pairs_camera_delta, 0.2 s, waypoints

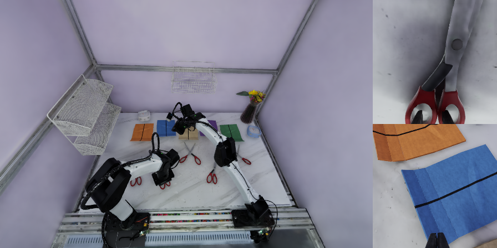R -86 38 1020, -68 32 66, 31 -69 65, 0. L -124 321 843, -5 68 73, 88 -32 36, 21. Camera 867, 4 -67 -74

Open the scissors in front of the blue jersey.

R: position x=+2 y=-1 z=+1 rotation rx=+0.2 ry=+0.1 rz=+0.5 | L: position x=+2 y=+1 z=+4 rotation rx=+0.9 ry=+0.7 rz=-0.1 grip=+1
